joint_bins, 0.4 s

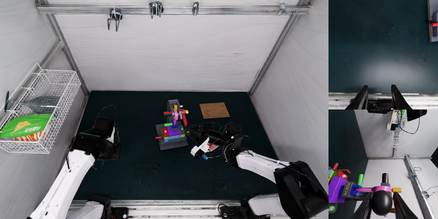R joints 20 80 31 47 -49 -91, 297 -58 232, 35 94 -2, 2 1 100, 32. L joints -12 60 60 -70 -4 -12, 215 272 180, 34 0 -94, 1 -100 0, 40. Camera -121 56 877, 64 -1 -77, -1 -100 1

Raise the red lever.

127 119 142 102 128 178 91 128 128 128 128 128 128 109
